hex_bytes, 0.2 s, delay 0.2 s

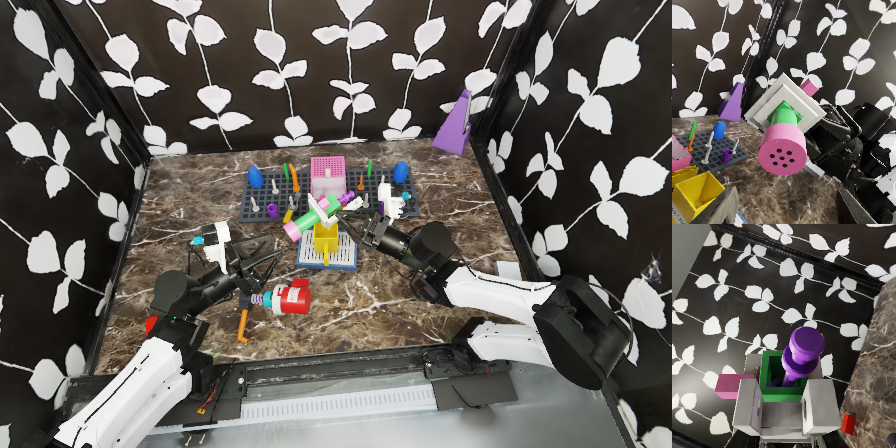R 4 590 404, -89 -21 41, -5 93 36, 31. L -136 605 342, 82 -17 55, 44 -41 -79, 60. Camera 880, -1 84 55, 100 1 0

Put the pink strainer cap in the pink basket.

7FF8047FF800800800FFF8117F586E7F780A7E6543
